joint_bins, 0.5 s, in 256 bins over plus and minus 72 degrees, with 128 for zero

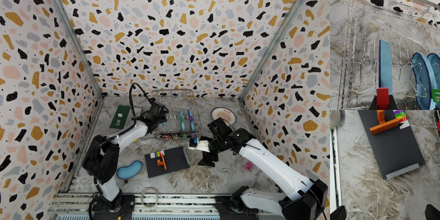R joints 32 72 64 -64 -24 -48, 184 -112 182, 5 49 -87, 100 -10 0, 90. L joints -31 100 73 -15 -12 -37, 434 87 171, 74 -20 -65, 5 -94 35, 10. Camera -110 67 870, 64 -1 -77, 1 -100 2

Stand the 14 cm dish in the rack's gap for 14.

128 128 128 128 128 128 246 128 128 128 128 128 128 0
